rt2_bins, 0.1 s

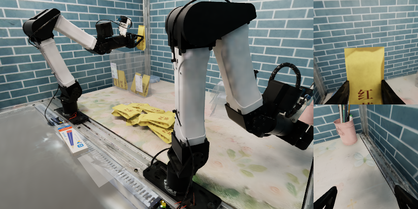R 347 -468 96, 89 -26 -37, -31 -95 -10, 92. L 409 283 328, 96 -21 17, -20 -98 -10, 50. Camera -292 -502 377, 67 63 -39, 68 -73 0

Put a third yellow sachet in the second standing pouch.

0 128 128 128 128 128 128 0 129 134 118 125 134 132 147
